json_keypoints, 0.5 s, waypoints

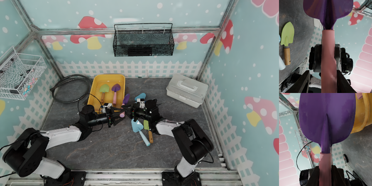R 333 6 178, 39 91 -13, -29 -2 -96, 20. L 289 11 184, 32 -94 -12, 30 -2 95, 45. Camera -118 -86 887, 62 0 -78, 1 -100 0
{"right": {"points": [286.1, -103.1, 193.7, 338.5, 6.7, 197.1, 326.8, 6.0, 158.5]}, "left": {"points": [250.1, 123.9, 198.4, 298.6, 10.6, 214.3, 279.0, 12.0, 152.8]}}

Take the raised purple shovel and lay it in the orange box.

{"right": {"points": [285.5, -102.0, 194.1, 335.3, 7.5, 188.1, 329.7, 7.2, 168.9]}, "left": {"points": [254.2, 122.0, 204.0, 298.7, 10.2, 200.3, 293.0, 10.3, 181.2]}}
